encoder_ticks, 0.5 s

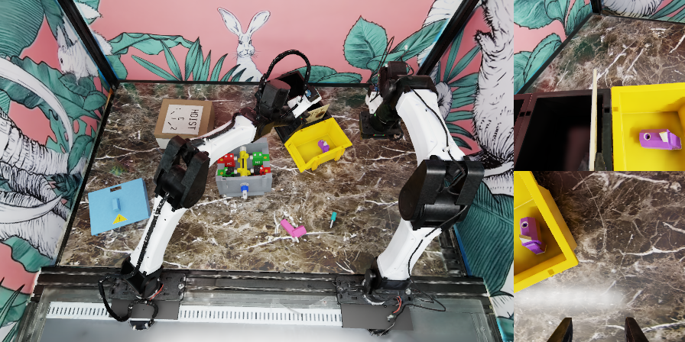R joints 0 109 102 -72 0 -1, 403 -308 160, 18 -1 -98, 1 -100 1, 36. L joints -36 137 114 -8 17 22, 497 -134 135, 46 -73 -50, -88 -44 -17, 3. Camera -97 6 875, 47 1 -88, 2 -100 0
2046,3291,3206,1230,2043,2035,36,1633,3611,3345,1957,2237,2301,3

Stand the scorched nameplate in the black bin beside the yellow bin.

2046,3291,3206,1230,2043,2035,35,1636,3617,3309,2004,2247,2312,0
